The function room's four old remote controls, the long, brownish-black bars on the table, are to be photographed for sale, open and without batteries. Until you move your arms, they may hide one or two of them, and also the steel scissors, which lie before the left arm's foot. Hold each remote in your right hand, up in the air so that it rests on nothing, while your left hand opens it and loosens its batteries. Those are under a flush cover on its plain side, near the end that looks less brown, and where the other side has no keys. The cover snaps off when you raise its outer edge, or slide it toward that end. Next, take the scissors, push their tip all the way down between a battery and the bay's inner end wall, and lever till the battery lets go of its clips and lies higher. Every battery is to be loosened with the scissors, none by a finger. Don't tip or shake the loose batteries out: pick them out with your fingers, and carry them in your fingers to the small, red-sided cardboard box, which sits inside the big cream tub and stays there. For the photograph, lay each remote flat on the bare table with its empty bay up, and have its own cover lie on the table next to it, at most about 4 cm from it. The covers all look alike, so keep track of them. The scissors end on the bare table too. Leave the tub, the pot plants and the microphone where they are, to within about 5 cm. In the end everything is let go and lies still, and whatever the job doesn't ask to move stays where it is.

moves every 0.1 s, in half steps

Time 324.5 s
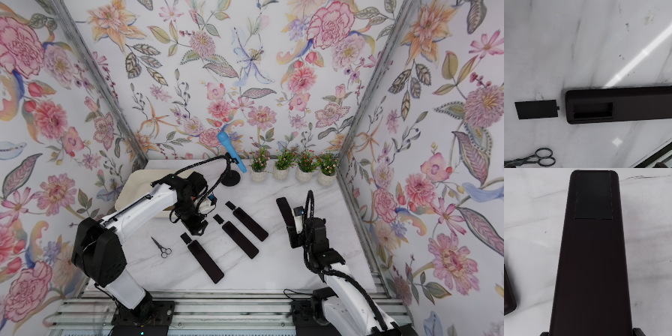C547 R543695351477560577596501528046 L446688344505600494570493429082

R373476450512464505490
R373474452513468506490
R372470455513470508490
R371468457514470510490
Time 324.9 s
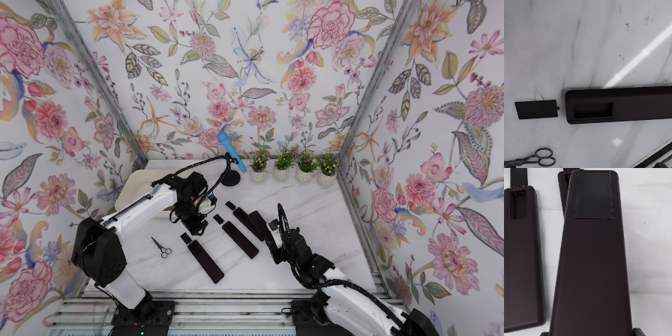C547 R521698337457562566584499555046 L446688344505600494570493429082

R371464464515474514490
R363454470519476519490
R364452481521486525490
R364448489522494529490
